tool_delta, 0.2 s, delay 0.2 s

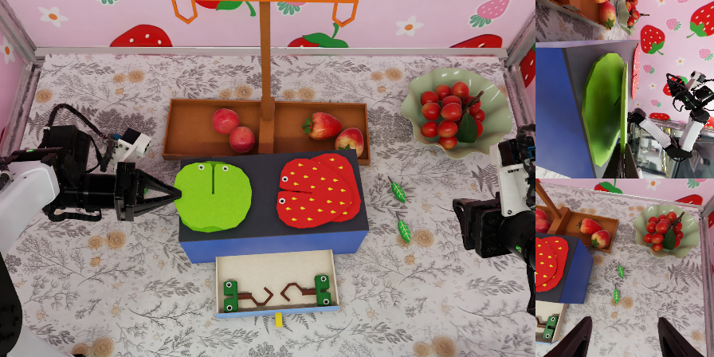R 298 601 245, -12 71 70, 98 -1 17, 62. L -166 695 301, 97 24 5, 24 -97 0, 3. Camera 867, -1 90 43, 100 1 0

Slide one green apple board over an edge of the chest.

R500500500500500500499 L499498490501500500497
